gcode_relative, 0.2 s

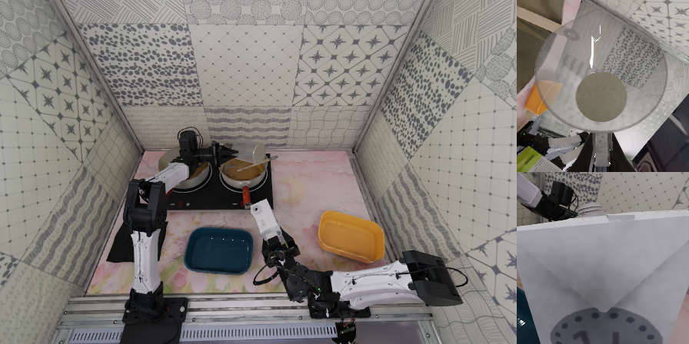R 172 -79 224, 95 31 -2, 31 -91 27, 50. L 503 50 232, 10 -99 -5, 45 0 89, 13. Camera -127 -21 890, 63 -2 -78, -2 -100 1

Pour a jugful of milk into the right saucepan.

T1 G91 G1 X0.0 Y0.0 Z0.0 A0.0 B0.0 C0.0 S6.3
T2 G91 G1 X0.1 Y-0.2 Z0.1 A0.0 B0.0 C0.0 S0.0
